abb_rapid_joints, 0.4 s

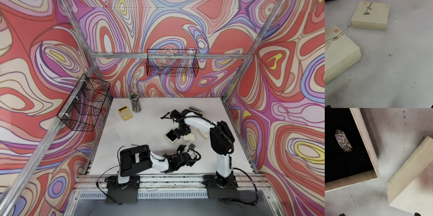R joints 39 117 91 -70 1 12, 287 -86 71, -7 -8 -99, 44 -90 5, 63. L joints -78 108 46 31 -26 -14, 172 -131 74, 59 -65 -47, -75 -67 -1, 91. Camera -112 67 907, 63 -1 -78, -1 -100 0
T_ROB_R: MoveAbsJ [38.7,117.0,90.7,-69.7,1.3,12.2], vmax, fine, tool0;
T_ROB_R: g_MoveTo 62.9;
T_ROB_L: MoveAbsJ [-78.4,108.0,46.0,30.9,-25.8,-14.0], vmax, fine, tool0;
T_ROB_L: g_MoveTo 90.7;

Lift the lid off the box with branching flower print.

T_ROB_R: MoveAbsJ [37.6,109.6,82.9,-62.4,6.0,-12.2], vmax, fine, tool0;
T_ROB_R: g_MoveTo 73.8;
T_ROB_L: g_MoveTo 91.4;
